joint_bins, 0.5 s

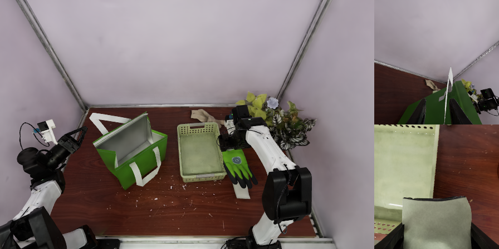R joints 9 97 82 -56 -5 -1, 375 -239 144, 29 12 -95, 19 -98 -6, 74. L joints 31 71 34 47 61 -53, 349 340 293, 86 -51 8, -41 -58 71, 30. Camera -107 -59 885, 63 1 -77, 1 -100 -1

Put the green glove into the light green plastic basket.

147 167 178 114 137 152 116 128 119 146 77 137 178 84
